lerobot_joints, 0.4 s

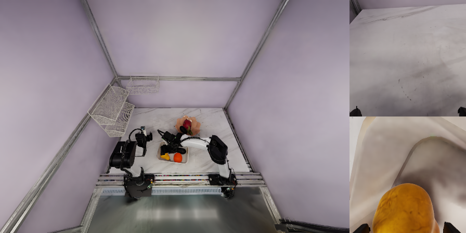R joints 60 117 88 -40 -17 44, 180 126 62, -10 43 -90, 32 -84 -44, 71. L joints 0 92 16 52 -7 3, 366 327 60, 90 13 -42, 10 -99 -8, 93. Camera -130 68 890, 64 -2 -77, -1 -100 2
{"right_j1.pos": 60.1, "right_j2.pos": 117.0, "right_j3.pos": 87.6, "right_j4.pos": -40.0, "right_j5.pos": -17.1, "right_j6.pos": 43.6, "right_grip.pos": 77, "left_j1.pos": 0.3, "left_j2.pos": 92.1, "left_j3.pos": 16.1, "left_j4.pos": 51.5, "left_j5.pos": -7.2, "left_j6.pos": 3.1, "left_grip.pos": 100}

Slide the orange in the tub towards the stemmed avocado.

{"right_j1.pos": 60.1, "right_j2.pos": 112.8, "right_j3.pos": 94.2, "right_j4.pos": -55.9, "right_j5.pos": -13.3, "right_j6.pos": 52.2, "right_grip.pos": 77, "left_j1.pos": 0.3, "left_j2.pos": 92.1, "left_j3.pos": 16.1, "left_j4.pos": 51.5, "left_j5.pos": -7.2, "left_j6.pos": 3.1, "left_grip.pos": 100}
